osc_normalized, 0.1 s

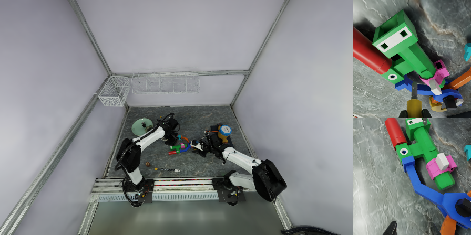R 214 -89 81, 19 73 -65, 97 -25 0, 28. L 260 50 102, -3 -33 -94, 90 -41 12, 12. Camera -108 38 889, 62 0 -78, -2 -100 -1

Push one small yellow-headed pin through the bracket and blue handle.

[0.000, 0.000, 0.000, 0.000, 0.000, 0.000, 0.37, -0.018, -0.017, -0.010, 0.001, 0.019, 0.004, 1.00]
